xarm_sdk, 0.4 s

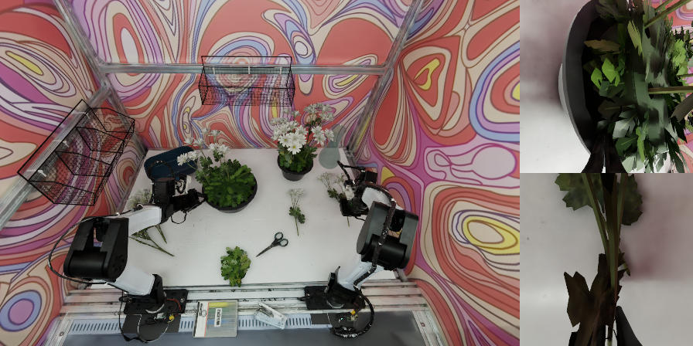R 304 -421 49, 24 -2 -97, -3 -100 1, 5. L 364 175 90, 55 -64 -54, -5 -67 74, 4. Camera -145 -34 857, 64 -2 -77, -2 -100 1
right.set_servo_cartesian([304.5, -421.2, 49.5, 179.3, -13.8, -1.3])
right.set_gripper_position(48)
left.set_servo_cartesian([364.0, 175.1, 89.6, 125.8, -23.5, 24.4])
left.set_gripper_position(36)

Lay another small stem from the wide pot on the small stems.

right.set_servo_cartesian([295.5, -419.2, 25.7, 180.2, -10.9, -1.5])
right.set_gripper_position(35)
left.set_servo_cartesian([352.7, 179.0, 70.4, 129.2, -19.4, 24.3])
left.set_gripper_position(30)
